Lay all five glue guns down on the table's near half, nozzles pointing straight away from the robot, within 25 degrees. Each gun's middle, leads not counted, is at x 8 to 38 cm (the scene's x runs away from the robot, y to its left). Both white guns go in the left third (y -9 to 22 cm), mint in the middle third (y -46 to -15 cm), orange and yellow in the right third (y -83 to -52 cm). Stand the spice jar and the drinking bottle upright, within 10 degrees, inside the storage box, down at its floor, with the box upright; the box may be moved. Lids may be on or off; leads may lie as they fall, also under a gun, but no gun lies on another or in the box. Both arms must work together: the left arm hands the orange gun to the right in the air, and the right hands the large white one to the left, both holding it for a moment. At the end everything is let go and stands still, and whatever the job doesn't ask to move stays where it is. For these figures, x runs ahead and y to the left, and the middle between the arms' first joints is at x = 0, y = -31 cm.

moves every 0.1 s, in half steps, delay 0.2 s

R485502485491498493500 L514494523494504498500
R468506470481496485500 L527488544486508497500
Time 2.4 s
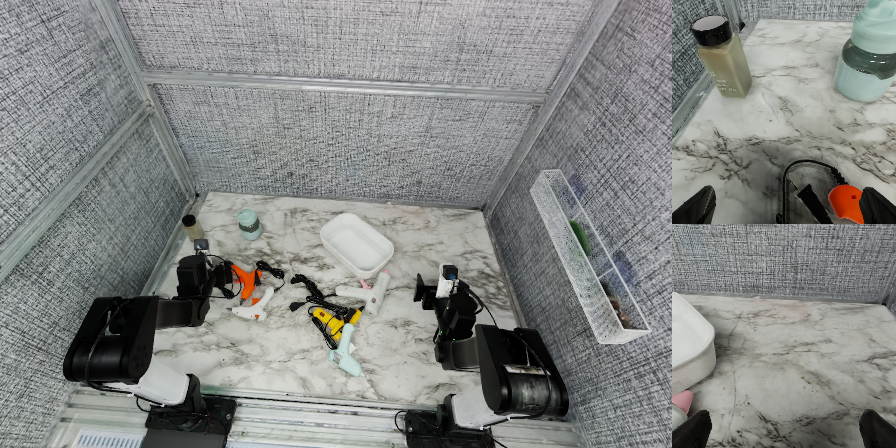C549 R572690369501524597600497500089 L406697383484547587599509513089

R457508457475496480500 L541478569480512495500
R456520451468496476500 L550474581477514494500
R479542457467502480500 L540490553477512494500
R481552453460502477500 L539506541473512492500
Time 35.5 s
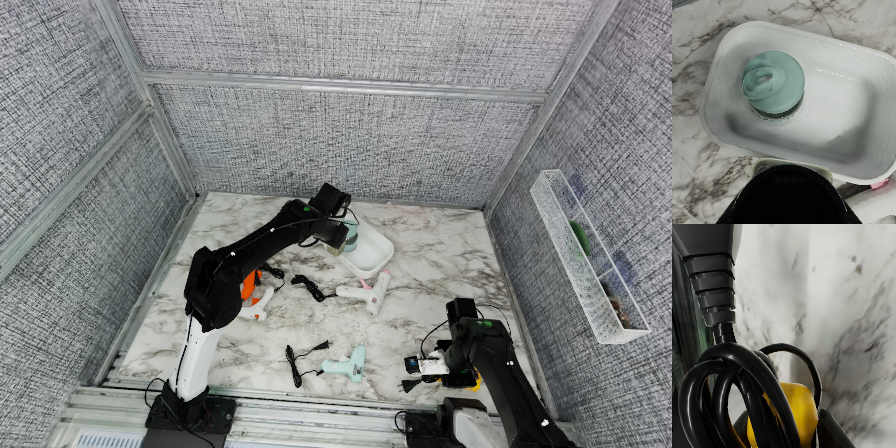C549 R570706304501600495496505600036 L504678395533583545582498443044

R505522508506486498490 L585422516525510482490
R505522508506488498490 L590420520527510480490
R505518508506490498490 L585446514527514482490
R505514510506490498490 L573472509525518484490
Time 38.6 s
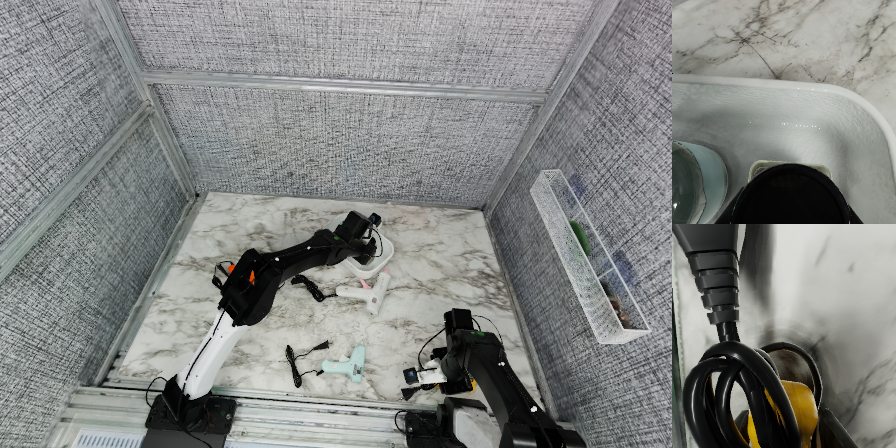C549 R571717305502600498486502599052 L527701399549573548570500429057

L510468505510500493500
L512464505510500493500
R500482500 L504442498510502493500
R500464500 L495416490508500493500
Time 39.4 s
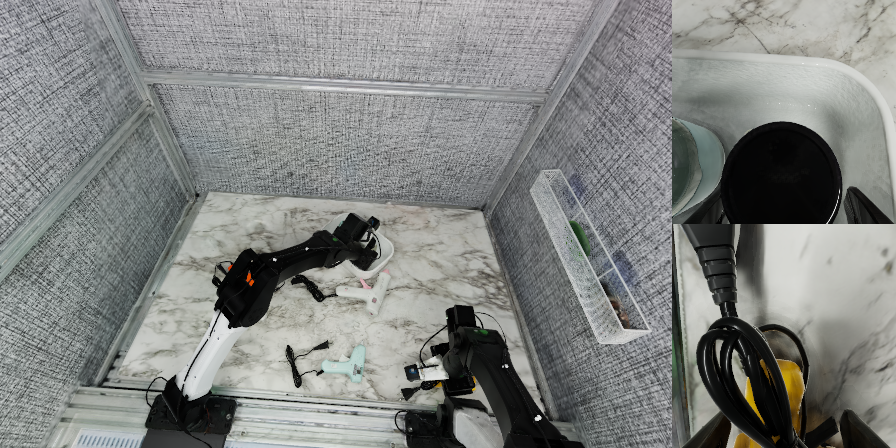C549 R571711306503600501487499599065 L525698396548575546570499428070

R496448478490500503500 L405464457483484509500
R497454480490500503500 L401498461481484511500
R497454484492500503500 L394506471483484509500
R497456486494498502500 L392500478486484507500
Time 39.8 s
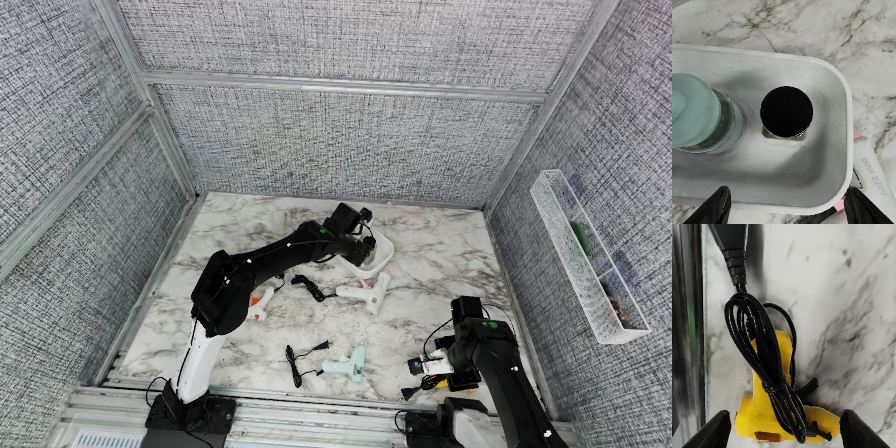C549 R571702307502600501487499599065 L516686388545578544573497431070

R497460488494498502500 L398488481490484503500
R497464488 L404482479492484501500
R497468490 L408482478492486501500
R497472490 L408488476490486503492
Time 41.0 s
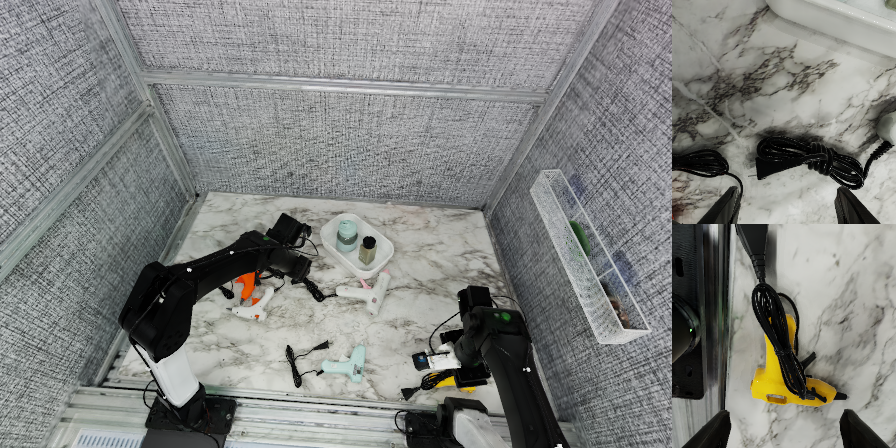C549 R571691305502600499487501599065 L472693375525590535587495450059

R498488496 L407504464486490507500
R498488498 L409504464488490507500
R498488498 L409506462488490507500
R498490498 L409506460488490507500
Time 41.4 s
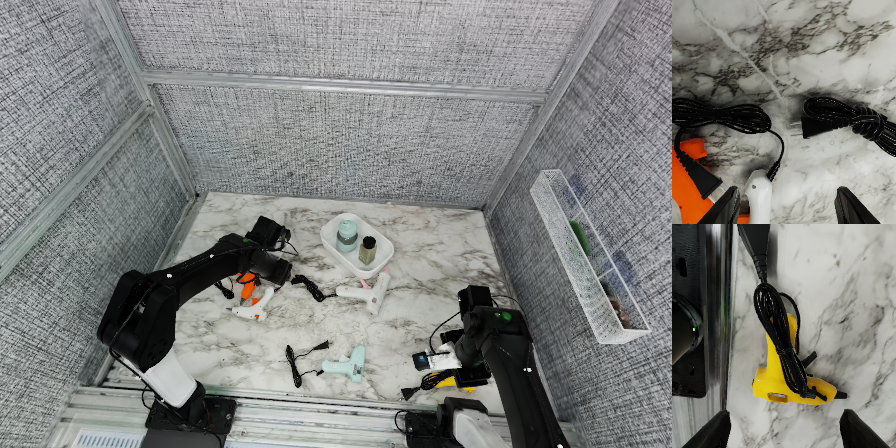C549 R571691305502600499487502599065 L457695372519593532591496458059

R498490498 L415504466488492507500
R498490498 L428502467490494507500
R498492498 L440502470490496507500
R498496498 L458498475492498505500
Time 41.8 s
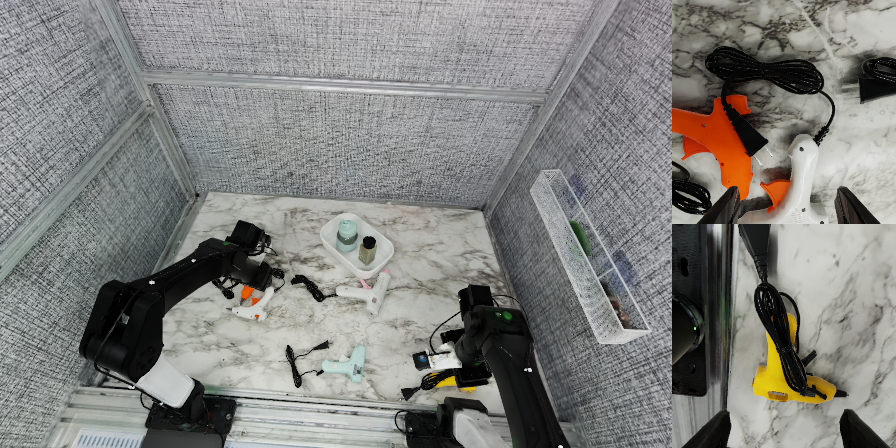C549 R571690305502600499487501599065 L445697368514595529593497464059

L462498479494498504500
L465498480494498502500
L465498480494498502500
L469496482496498502500
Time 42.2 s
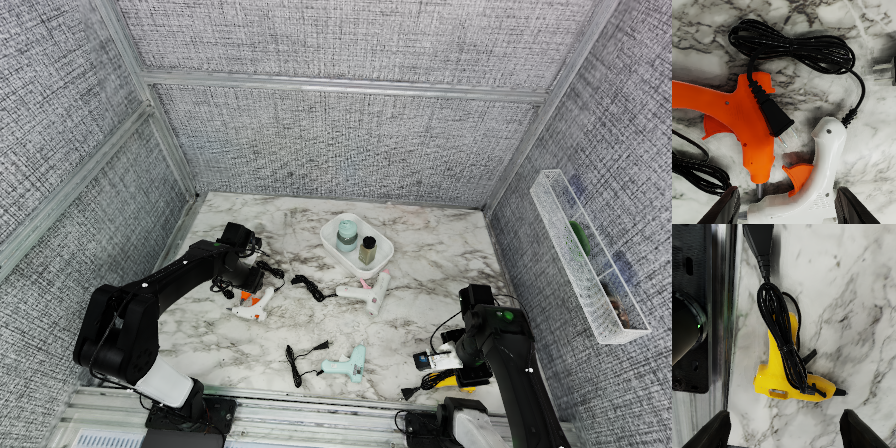C549 R571689305502600498486502599065 L438698365511596526594498467059

L473496482496498502500
L475496480
L473494482496498502500
L473494484
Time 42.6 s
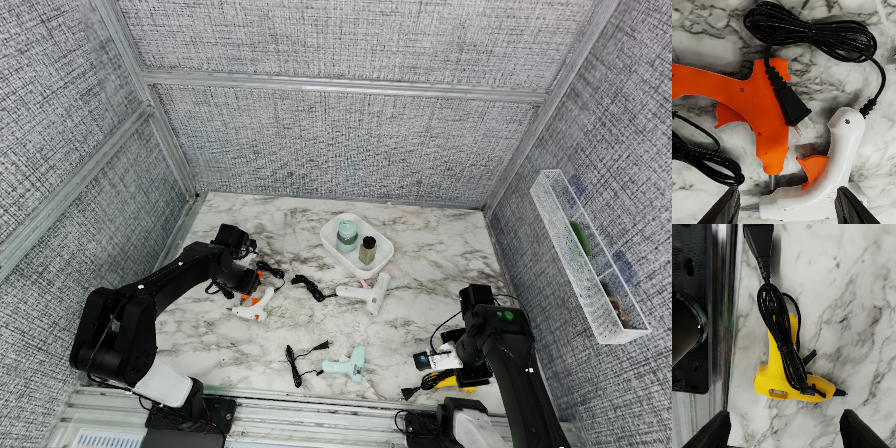C549 R571689305502600499486502599065 L435699364510596525595499468059

L479494485
L485494487
L489494487
L489494487
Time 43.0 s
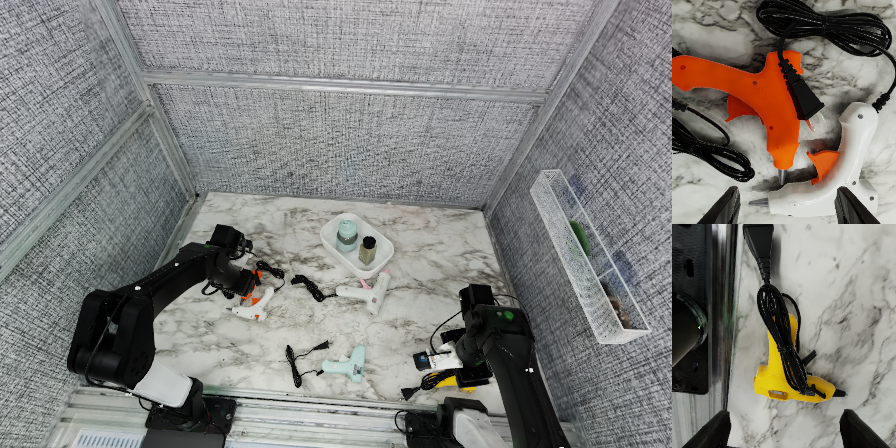C549 R571689305501600499486502599065 L432699364509596525595499469059

L489494487
L489494487
L491494491
L495496492
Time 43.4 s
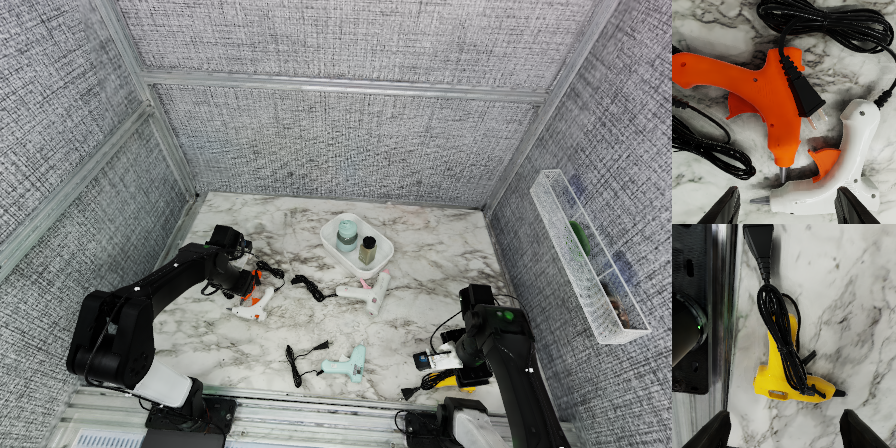C549 R571689305501600499486502599065 L432699363509597525595499469059

L500500494
hold
hold
hold
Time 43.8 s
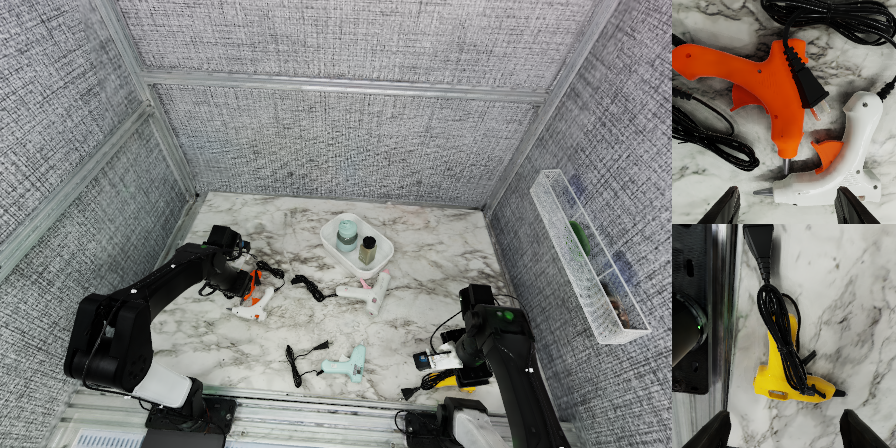C549 R571689305501600499486502599065 L431698362508597524595499469059

hold
L505524514500498500494
L508546526500498500494
L508548528
L508556528
L508548526
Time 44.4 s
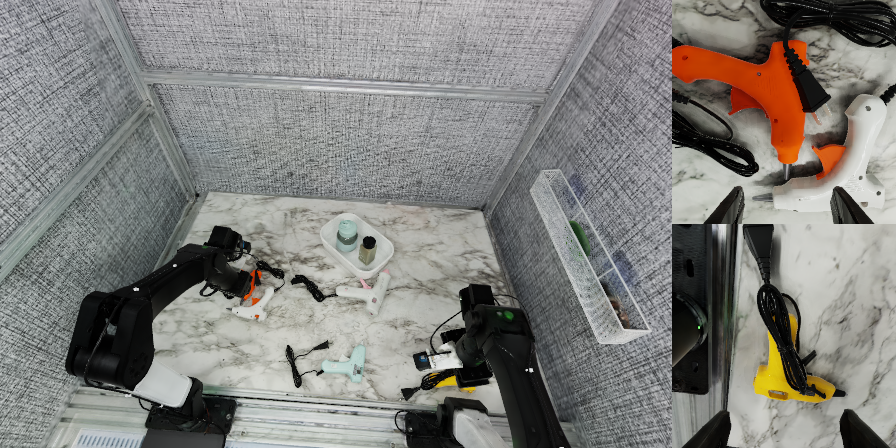C549 R571689305501600499486502599065 L431701363508597523595499469054

L510546525
L508544522
L507536520
L507532518
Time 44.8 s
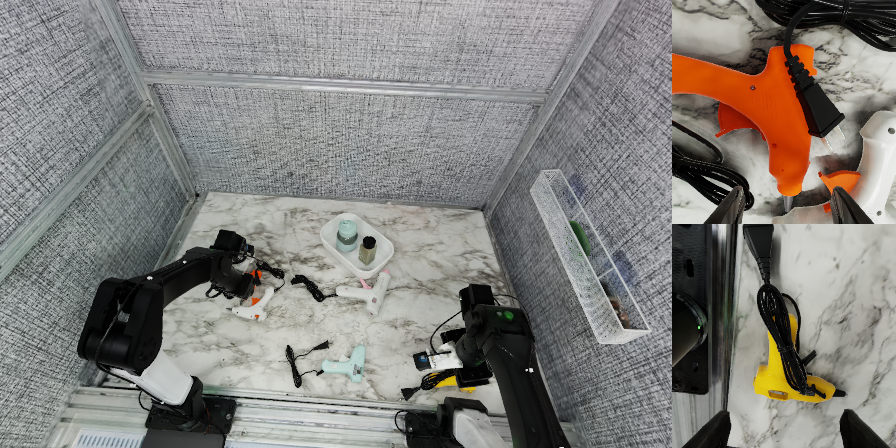C549 R571689305501600499486502599065 L431707365508597523595499469054

L507530516
L507532514
L507532512
L507532510
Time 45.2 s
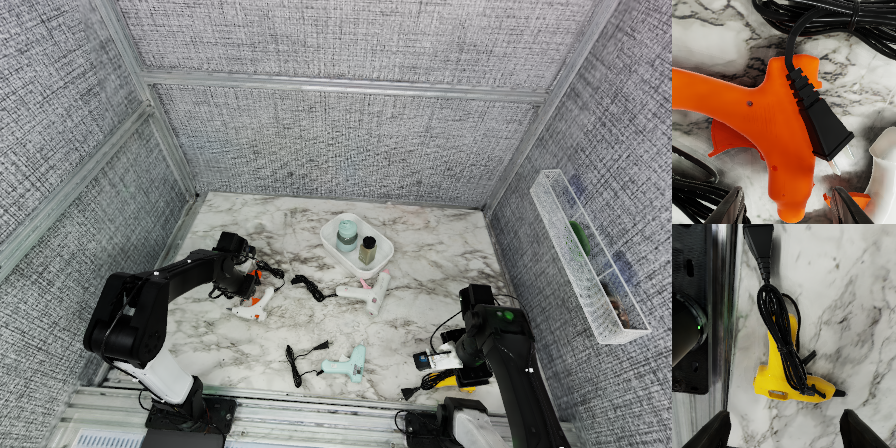C549 R571689305501600499486502599065 L432710367508597524595500469054

L507526508
L504522506
L504516506
L504516506
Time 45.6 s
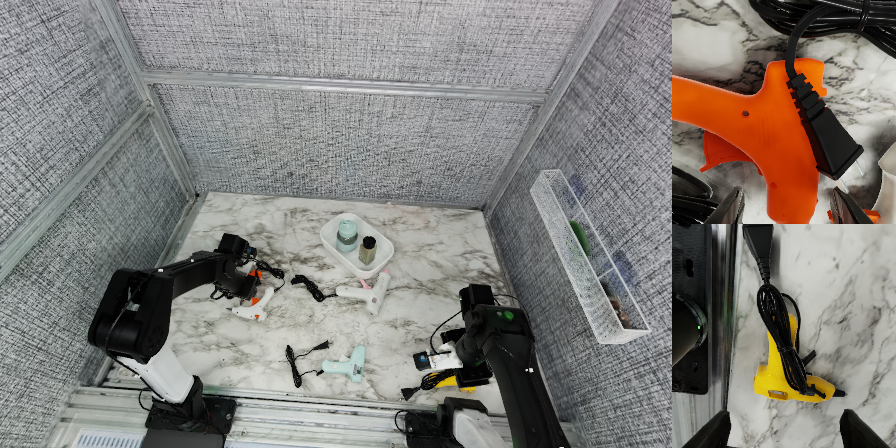C549 R571689305501600499486502599065 L432713367508597524595500469054

L504516504
L504516504498498500460
L502512502498498500460
L502506504500498500465
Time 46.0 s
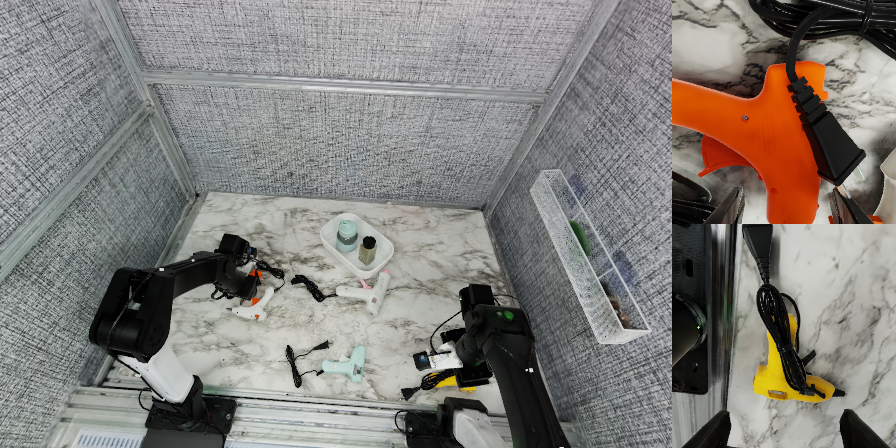C549 R571689305501600499486501599065 L432714368508597524595499469044

L500504502500500502470
L500504502500500502470
L502504502500500502470
L502504502
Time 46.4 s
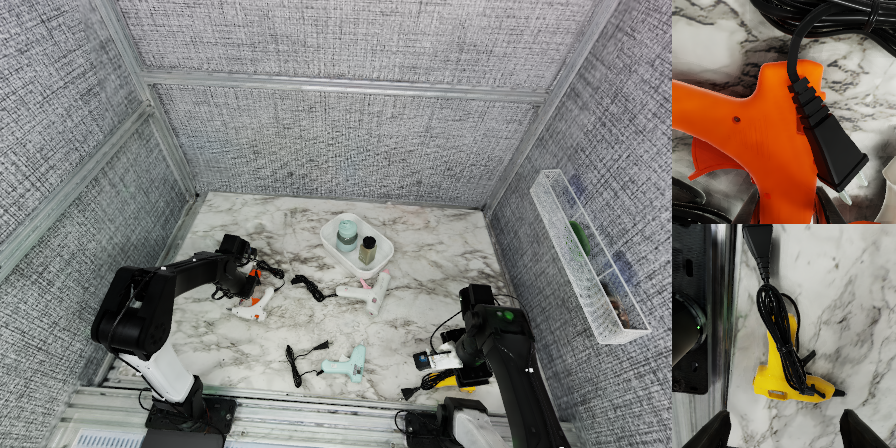C549 R571689305501600499486501599065 L432714368509597524595499470031

L502504502
L502504502
L502504500
L502504502
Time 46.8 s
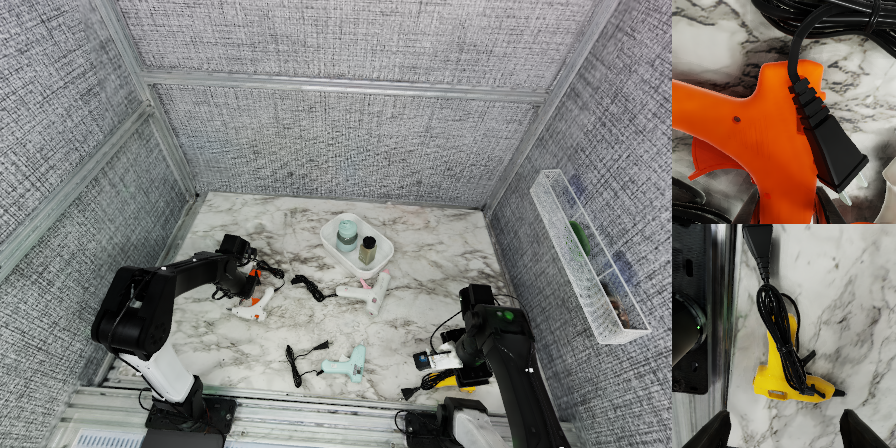C549 R571689305501600499486501599065 L432714368508597524595499470031

L502504500
L502504500
L502504500
R483490513502512502500 L502478500
R464478529504524504500 L502450500
R451470538504532506500 L502422502502512504490
R445472538505538510500 L502394504509518507490
R448476534503542510500 L503378508517524509490
R444474536503546512500 L504370506521530513490
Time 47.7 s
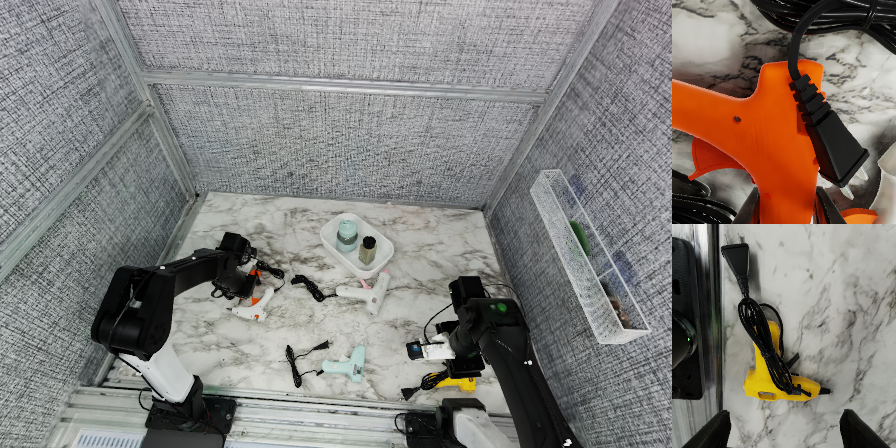C549 R566685309500600501493499600065 L432711367508598521595499469031

R441470540503548512500 L506372500521534517490
R444474536503544512500 L504388496519532517490
R443474538503546512500 L515396479519534517490
R439472540503548514500 L526402466521534519490
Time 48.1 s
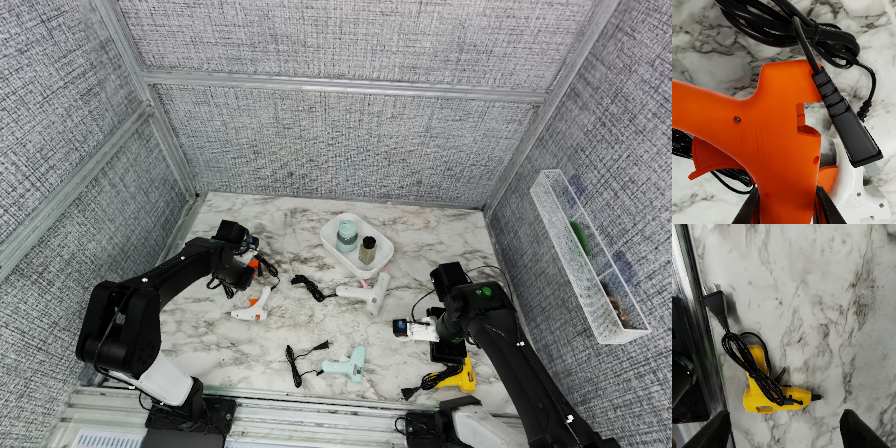C549 R558681316497600503511497599065 L434697367506596526591505458031

R445474538503542512500 L528412466521530517490
R445474538503542514500 L533422460521528517490
R445474538501542514500 L533434454519524517490
R445474538501540514500 L535444449517524517490
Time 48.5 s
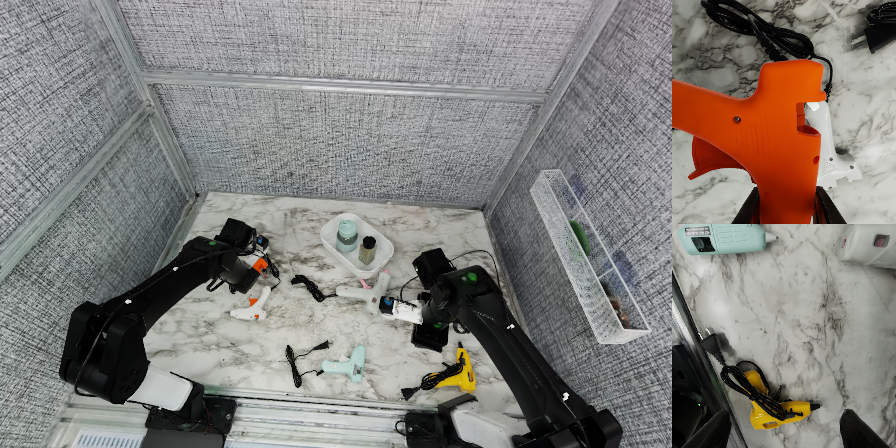C549 R549676322493600506530496595065 L439687362504595531582514445031

R441472540501540514500 L538450441517522517490
R439472540501540514500 L534458437517518517490
R441472538501538514500 L530466440517514517490
R441472540501540516493 L528468440517514515490
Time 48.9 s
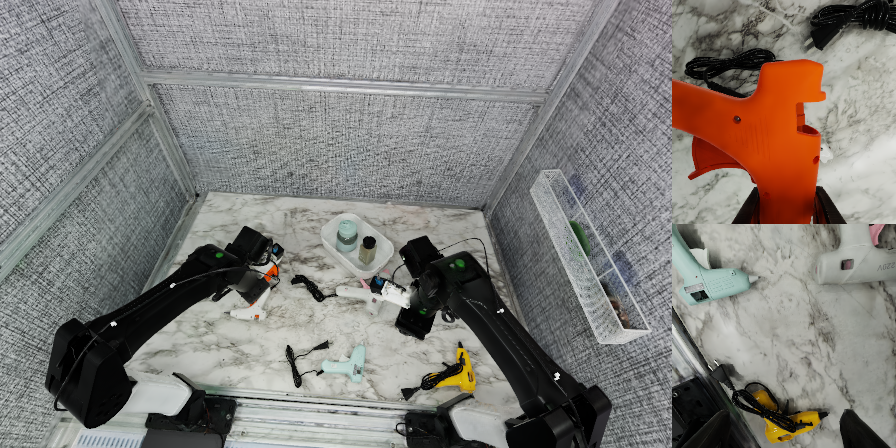C549 R542672327489599508546498589065 L448681354503593537571524434031

R439472542501542516493 L530464442519512515490
R443474540501538516500 L526464448517512515490
R437472543501540516500 L529462450519510515490
R435470543499542516500 L533458454519510515490
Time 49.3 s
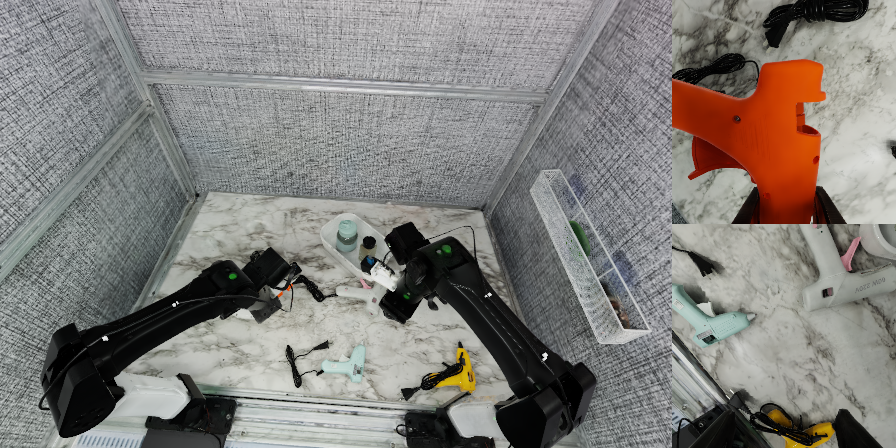C549 R534667334485598511562500579059 L457680343500592540559532426030

R441474540499536516500 L531456462519508511490
R439474540499538516500 L540454475521508511490
R437472543497540516500 L541456483521510513490
R437472541497536516500 L539458489519510513490
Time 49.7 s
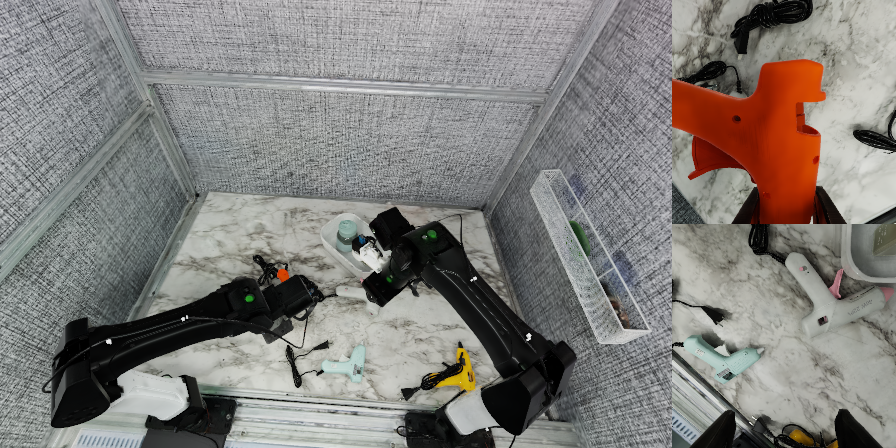C549 R525662340481597515574504567059 L464678333498590544548540422030

R433472539497536516500 L538460501519510513490
R434476533495536514500 L535460514521510515490
R432474531495534514500 L534460522521512515490
R438482524493536515500 L532462528519512513490
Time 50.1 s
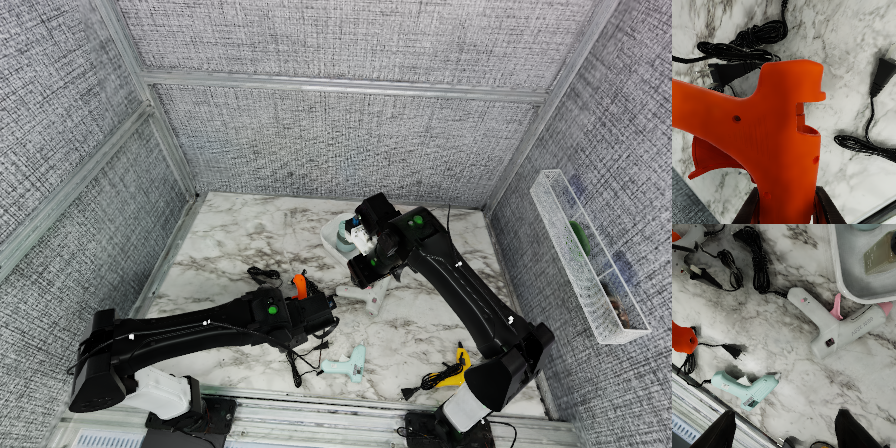C549 R516656348476595519584511553059 L473677329495588548539546420030

R449490514493536513500 L526462532517512511490
R454494507493532513500 L524462534517512511490
R462496505495526510500 L518464531517512509490
R468498504497524508500 L512464527515510507490
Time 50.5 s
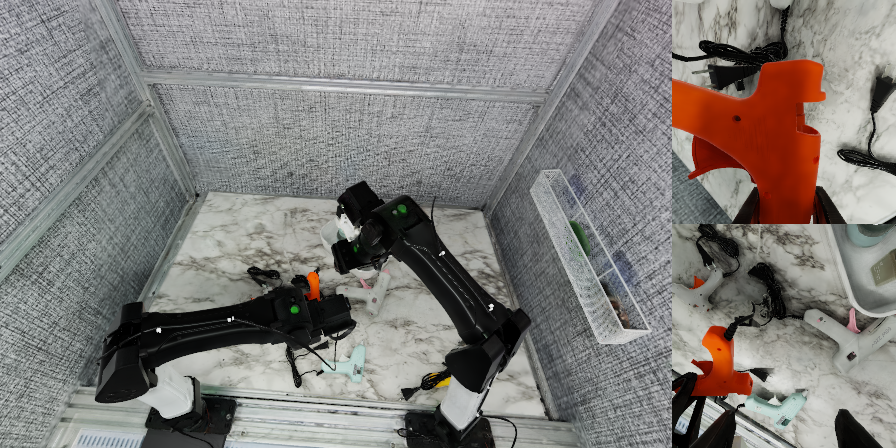C549 R506652351472594522590518539059 L480676331493586551531551420030

R472502500498520506500 L508464526514506505490
R472504498498518506500 L508464524514506503490
R470504500500516506500 L506464522514504503490
R472504502500516506500 L504466522512504503490
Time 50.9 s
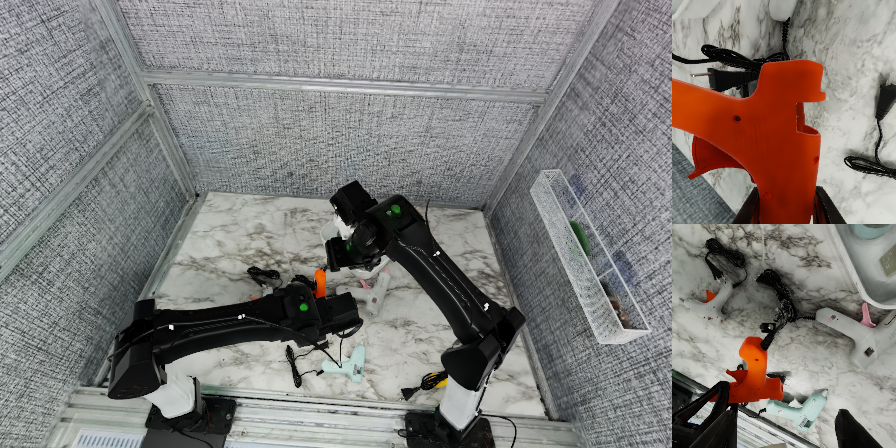C549 R503651351470593522593523529059 L483676333492584553526553419030

R472504504502516506500 L506464522512504501490
R476504508504514506500 L503466520512504501490
R481504509504510504500 L501466518512502501490
R487506511506506502500 L501466516512502499490
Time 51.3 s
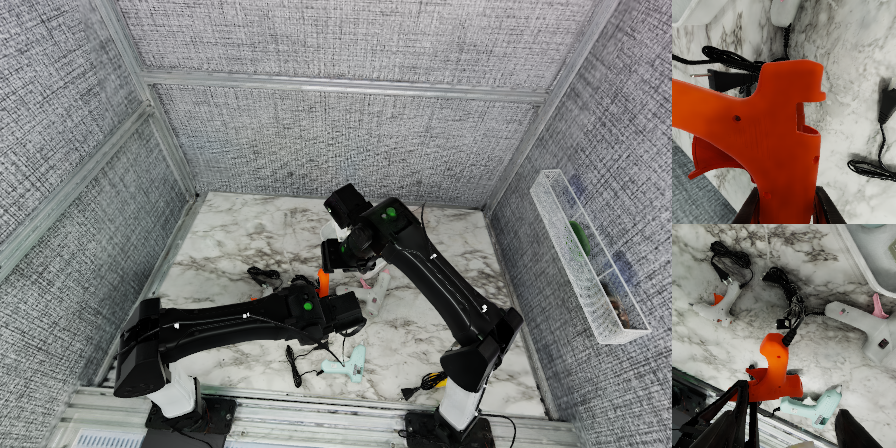C549 R500651349469592522594527523059 L484676334491584554524554419030

R491508511506504500500 L499466516512502499490
R491508511506502500500 L499466516512502499490
R493506509 L499466516512502499490
R492504507 L499468512510500497490
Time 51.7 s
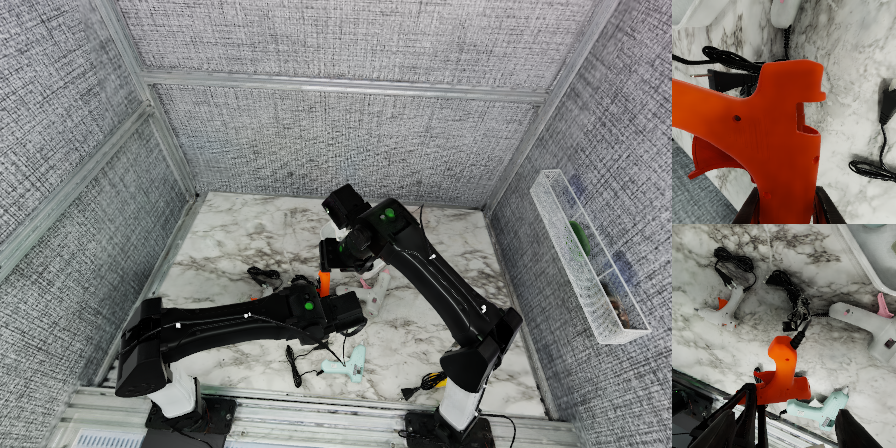C549 R499651349468592523594528520059 L484676334491584554523555419030

R496500504 L497476508506500500490
R498500504 L492486505
L492490501
L494494500
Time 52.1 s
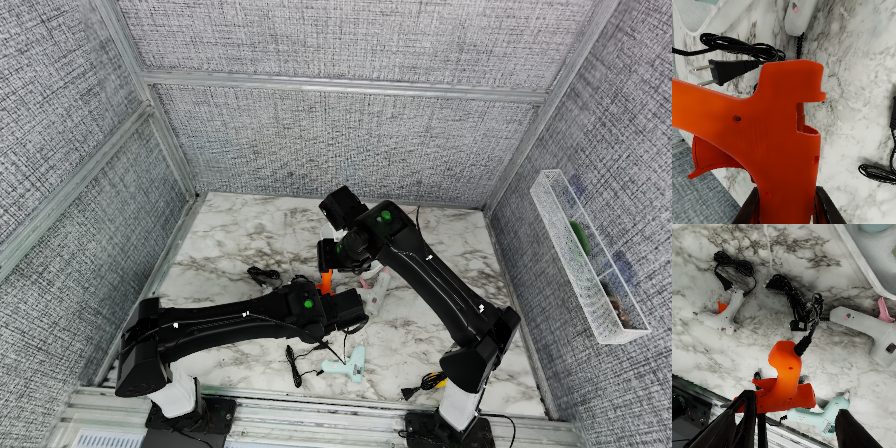C549 R498652350468592525594527520059 L485673336492581558522558422030

L496494500
L498494500
hold
hold
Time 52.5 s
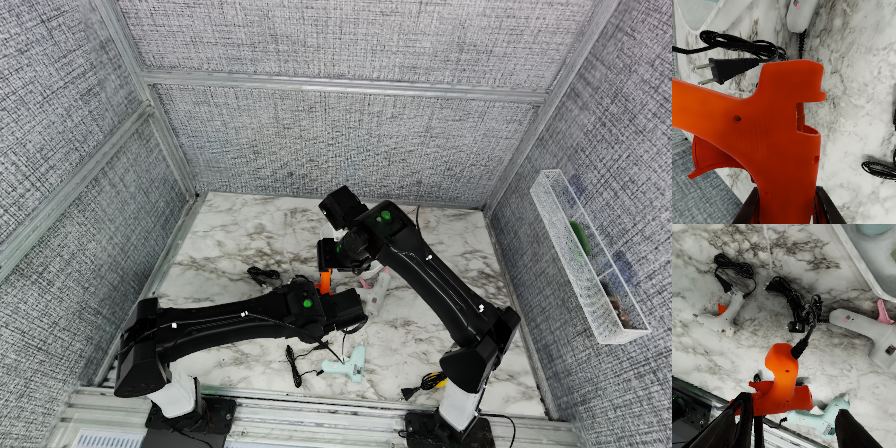C549 R498652351468591525594527520059 L484672336491581558522558422030

hold
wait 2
R490528499
R482550497498502500500
R480548497
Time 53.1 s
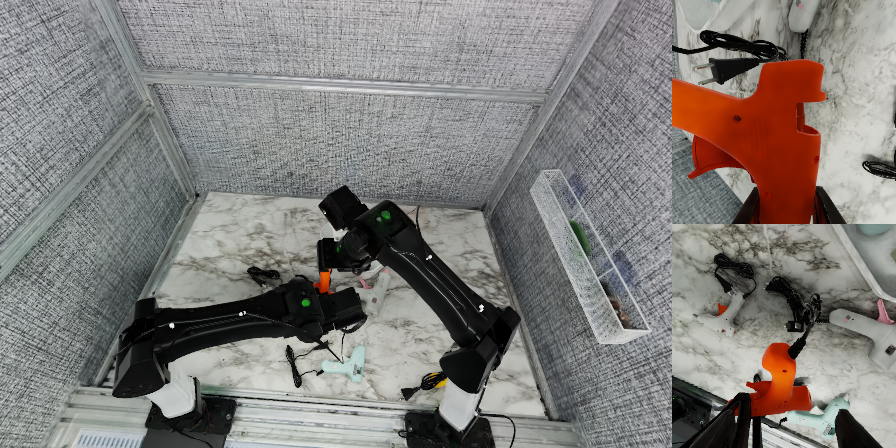C549 R498652351468591525594527520059 L484672336491581558522558422030

R474534508504502506500
R475518520509502509500
R479518521509502507500
R481514519509502507500
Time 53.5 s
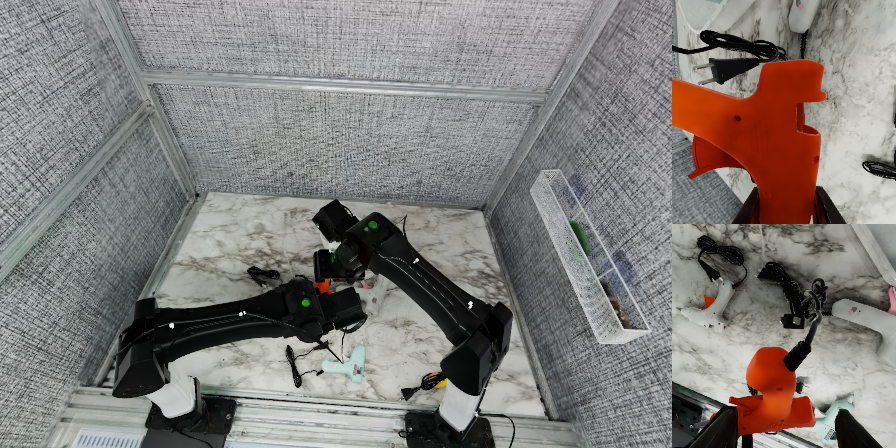C549 R496662349471593521595525519059 L484672336491581558522558422030

R483508515506500506500
R485510513504500504500
R487508511
R487514509
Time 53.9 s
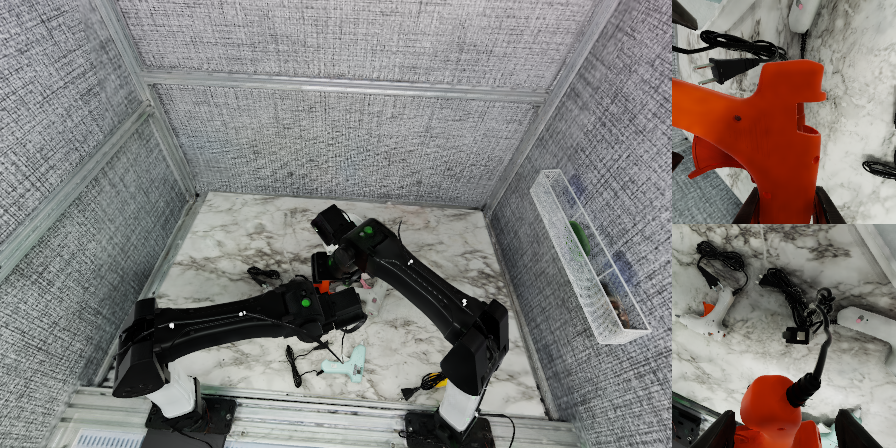C549 R494666351469592523594527519059 L484672336491581558522558422030

R489520509
R487520509
R488518507
R490516507
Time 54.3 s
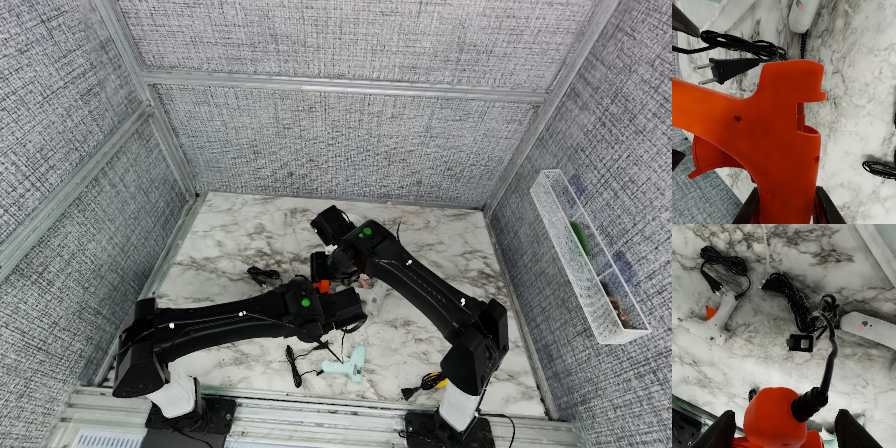C549 R493667352468592525594528519059 L484672336491581558522558422030

R490514505
R492514505
R492514503
R492514503500500498460
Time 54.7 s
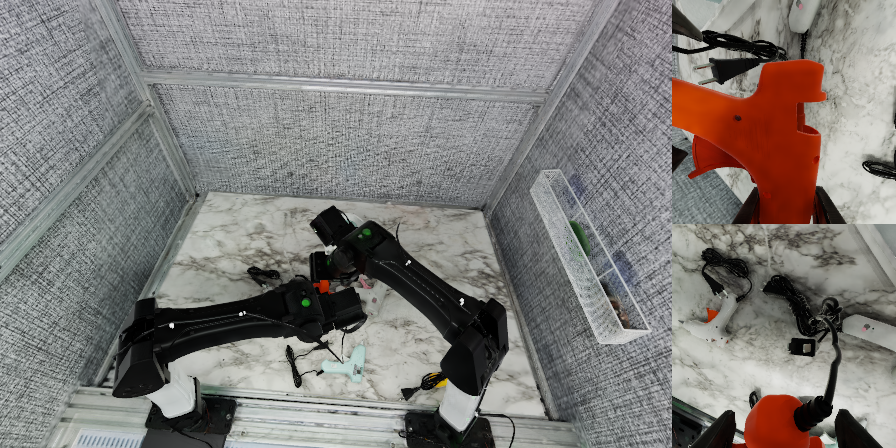C549 R493667353467591525594528520059 L484672336491581558522558422030

R494514502500500498460
R498510502500502498460
R500508502500502498473
R500508502500502498473
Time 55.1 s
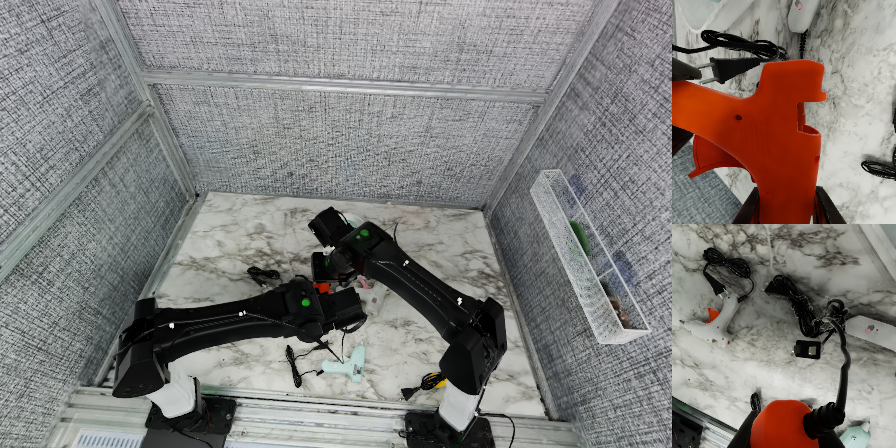C549 R492668353467591525594528520028 L484672336491581558522558422030

R500506504500502498473
R502506504
R502506502
R502504502
